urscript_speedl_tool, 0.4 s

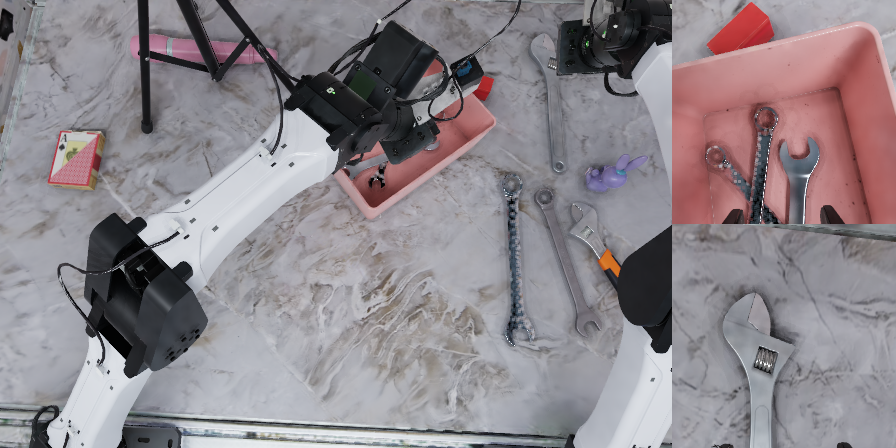R 348 622 428, 18 85 50, 98 -18 -5, 44. L 108 629 322, 48 79 37, 45 14 -88, 37. Camera 732, -1 96 26, 100 1 0

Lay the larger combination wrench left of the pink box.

speedl(in_tool([0.001, 0.001, -0.001, 0.00, 0.00, 0.00]), a=5) # right
rq_move(132) # right
speedl(in_tool([0.000, 0.001, 0.000, 0.00, 0.00, 0.00]), a=5) # left
rq_move(157) # left
